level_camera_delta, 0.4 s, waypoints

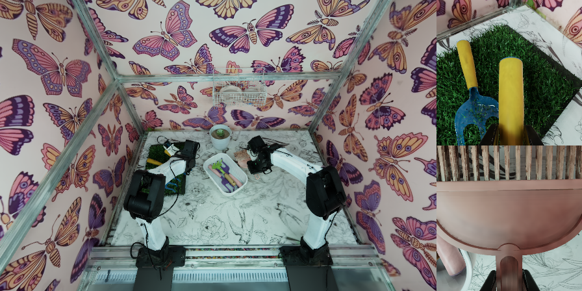R 178 809 495, -9 96 25, 95 1 31, 19. L -241 785 563, -56 59 59, 65 -13 75, 20. Camera 905, -1 77 63, 100 1 0

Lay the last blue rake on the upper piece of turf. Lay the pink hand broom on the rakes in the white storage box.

R378472471512467506481 L416516591497465500480
